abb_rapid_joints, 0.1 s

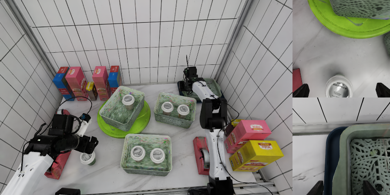R joints -1 147 129 -32 1 2, 646 -310 56, 63 -2 -77, -4 -100 -1, 55. L joints -8 55 51 -56 6 12, 234 252 168, 46 -18 -87, -38 -93 -1, 91. Camera -94 -15 818, 66 -2 -75, -6 -100 -2
T_ROB_R: MoveAbsJ [-0.7,147.1,129.3,-32.1,1.2,1.9], vmax, fine, tool0;
T_ROB_R: g_MoveTo 54.7;
T_ROB_L: MoveAbsJ [-8.4,55.4,51.3,-56.2,5.9,12.2], vmax, fine, tool0;
T_ROB_L: g_MoveTo 91.1;

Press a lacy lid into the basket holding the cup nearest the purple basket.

T_ROB_R: MoveAbsJ [-0.7,146.6,128.9,-31.9,0.9,1.6], vmax, fine, tool0;
T_ROB_R: g_MoveTo 53.9;
T_ROB_L: MoveAbsJ [-5.7,52.6,47.7,-59.8,7.1,15.9], vmax, fine, tool0;
T_ROB_L: g_MoveTo 92.0;
